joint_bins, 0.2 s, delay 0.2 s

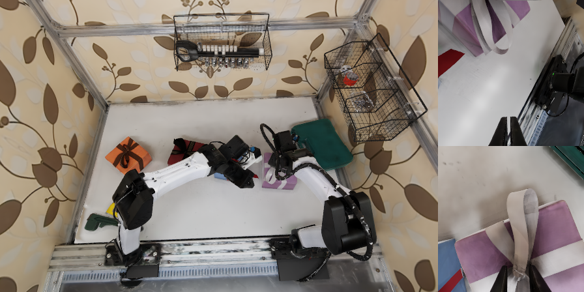R joints 11 81 50 -36 12 39, 312 -276 94, 40 -12 -91, -49 -87 -11, 22. L joints -56 114 94 -43 29 -17, 204 -137 150, -19 -60 -78, -66 -51 55, 4. Camera -95 -26 951, 50 0 -86, -4 -100 -2

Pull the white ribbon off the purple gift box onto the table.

126 97 110 117 120 110 0 128 128 128 128 128 128 9
